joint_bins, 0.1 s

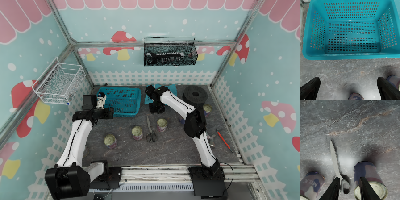R joints 40 131 124 -77 0 35, 366 -8 113, 8 5 -100, 6 -100 -5, 29. L joints 5 67 59 -45 6 9, 317 313 209, 62 -6 -79, -9 -100 0, 93. Camera -118 42 881, 62 -1 -79, -1 -100 1

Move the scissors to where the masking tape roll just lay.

132 130 127 128 127 129 82 128 128 128 128 128 128 255
